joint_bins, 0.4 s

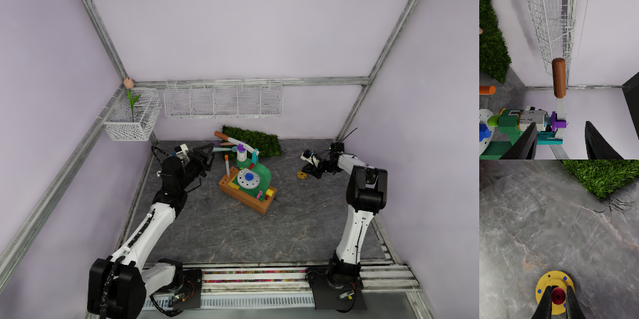R joints -10 126 91 -36 -43 -66, 487 -292 51, 36 61 -70, 87 -50 2, 13. L joints -17 66 48 19 22 -88, 378 155 338, 82 -57 -1, 0 -3 100, 45. Camera -113 59 888, 63 -1 -78, -2 -100 0

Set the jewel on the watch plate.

128 128 126 130 128 128 28 128 128 128 128 128 128 129
